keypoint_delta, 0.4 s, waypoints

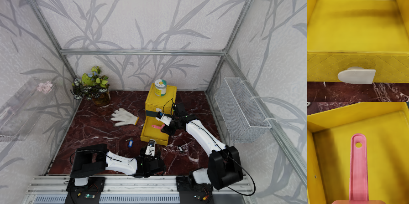R 75 749 410, -52 81 27, 45 0 89, 49. L 1 834 312, 18 48 86, 98 0 -21, 74. Camera 887, 1 77 64, 100 -1 0

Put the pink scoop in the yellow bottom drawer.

R462506525517497548481497469 L500500500504500499496500501
